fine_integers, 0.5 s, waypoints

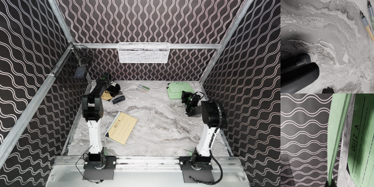R 527 -324 99, 98 4 -20, -20 -1 -98, 3. L 514 216 94, 28 -54 -80, 33 -73 60, 0. Camera -118 53 879, 63 0 -78, 0 -100 0
52749,-32402,9860,-13816,13268,-10811,263,51371,21609,9395,24460,5403,2145,0

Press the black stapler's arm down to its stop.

52521,-32500,5842,-14199,13517,-10527,0,51389,21605,9017,24476,5417,1923,0
